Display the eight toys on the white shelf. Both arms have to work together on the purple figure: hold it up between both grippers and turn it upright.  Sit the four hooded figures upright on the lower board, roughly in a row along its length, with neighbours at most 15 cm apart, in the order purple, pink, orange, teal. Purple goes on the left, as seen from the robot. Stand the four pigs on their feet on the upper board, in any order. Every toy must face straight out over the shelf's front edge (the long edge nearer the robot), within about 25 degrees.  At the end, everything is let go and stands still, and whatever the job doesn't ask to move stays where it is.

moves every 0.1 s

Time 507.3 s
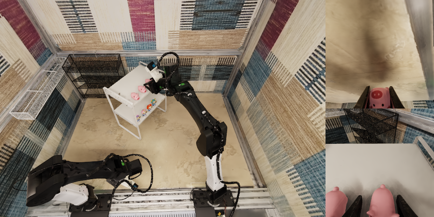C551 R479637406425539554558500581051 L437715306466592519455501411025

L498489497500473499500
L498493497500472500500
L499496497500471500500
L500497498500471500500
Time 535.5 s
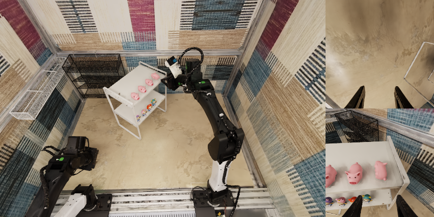C551 R502629406429536560565500576051 L414692324504589546516454587042

R495508512498504499500 L474493516512499517500
R494507512499504499500 L476493515511499515500
R494507511498504499500 L478493514510499514500
R494507510498504499500 L479492514510498513500
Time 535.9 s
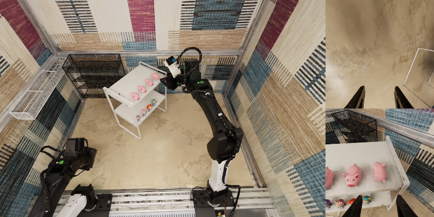C551 R501629407430536562566500575051 L409692325496586551521451584042

R494507511498503499500 L480492514510498513500
R494509511498503499500 L480491513510498512500
R494510511498503499500 L482491513509498511500
R495510509498503499500 L484491511507499510500
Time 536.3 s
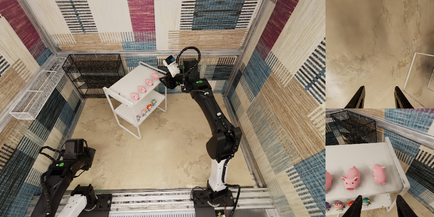C551 R500629408431536562567500574051 L407692326491583555523448582042

R496509508498503499500 L488491510506499508500
R497508508498502499500 L489491509505499507500
R497508508 L490492509505498506500
R497508508 L490492509505498506500
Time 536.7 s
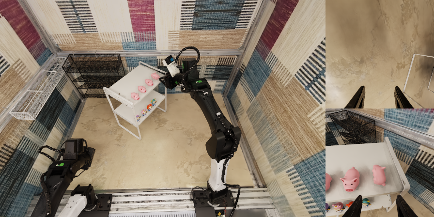C551 R500630409431537563567500574051 L406691327488582556525447581042

R497508506 L492493507504499505500
R498507503 L494495505503499504500
R500502501 L497497503
R501498500 L499498501
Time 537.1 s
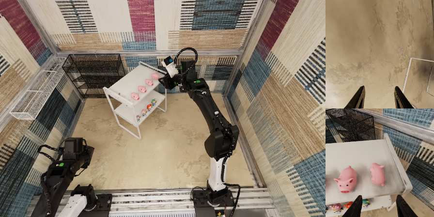C551 R499632410432539563568501573051 L404690329484579559526446580042

R501497500
hold
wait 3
R497502503
R495503505
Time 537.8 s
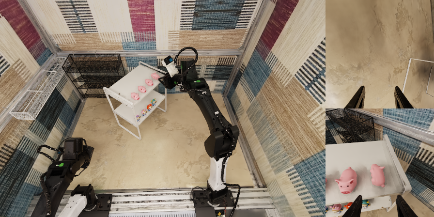C551 R499631410432538563568501573051 L403690329484579559526446580042

R492504507
R490505507
R490505506
R490505506
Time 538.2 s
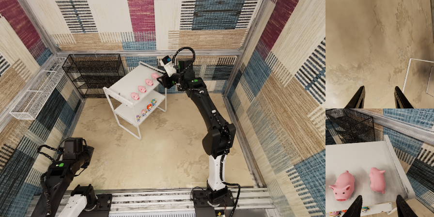C551 R497633412432538563568501573051 L403690329484579559526446580042

R491504506
R491504507
R491504507
R491505507499500501500
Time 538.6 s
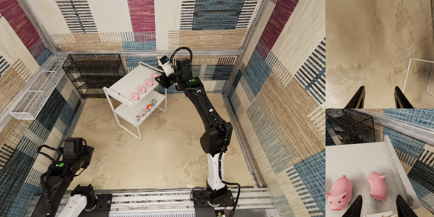C551 R494634414432538563568501573051 L403690329484579559526446580042

R491505507
R491506507
R493505504
R493504503
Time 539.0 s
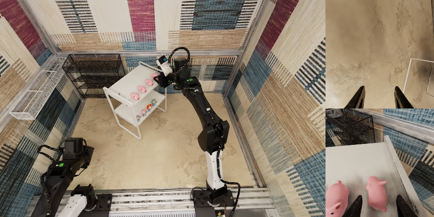C551 R492635416432538562568502573051 L403690329484579559526446580042

R493503503
R493502504
R493504504
R493506505
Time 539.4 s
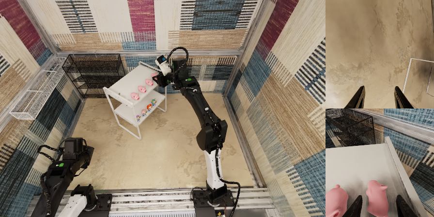C551 R491636418432538562568502573051 L403690329484579559526446580042

R494506504
R495504503
R497503501
R498501500500500500494
